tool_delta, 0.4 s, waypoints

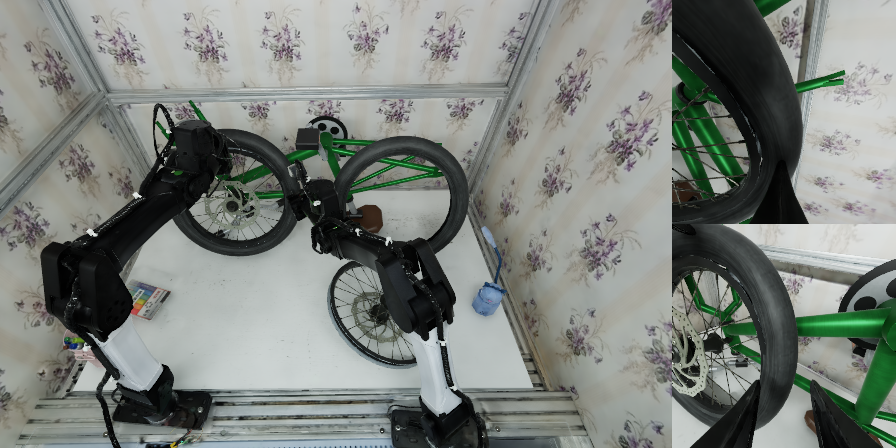R -104 597 673, -46 15 87, 86 -18 48, 52. L -296 482 712, -7 25 97, -8 -97 24, 0. Camera 840, 0 74 67, 100 0 0

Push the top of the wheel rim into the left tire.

R500500500500500500501 L503475495509502502500
